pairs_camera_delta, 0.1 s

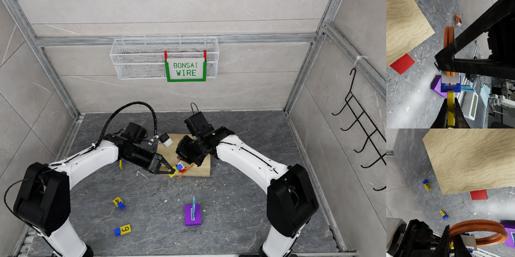R -46 103 829, -53 33 78, 74 63 24, 7. L -82 154 810, 84 45 31, 39 -11 -91, 7. Camera 885, -1 -65 -76

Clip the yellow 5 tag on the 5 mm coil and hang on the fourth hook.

R: position x=-10 y=+6 z=-9 rotation rx=-1.3 ry=-2.8 rz=-0.8 grip=-7 | L: position x=+2 y=-8 z=-1 rotation rx=+1.8 ry=+0.1 rz=-0.9 grip=-7
